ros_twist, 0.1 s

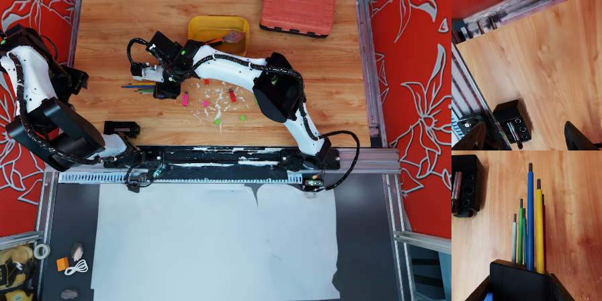R 224 203 89, -3 56 -83, 100 0 -4, 55. L 172 447 137, -3 13 -99, 94 -33 -7, 78. Camera -131 -15 843, 19 0 -98, 1 -100 0

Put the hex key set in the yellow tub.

right_twist: {linear: {x: 0.198, y: -0.190, z: 0.009}, angular: {x: 0.00, y: 0.03, z: -0.19}}
right_gripper: {position: 0.014}
left_twist: {linear: {x: -0.120, y: -0.235, z: -0.111}, angular: {x: 0.60, y: 0.09, z: 0.43}}
left_gripper: {position: 0.078}
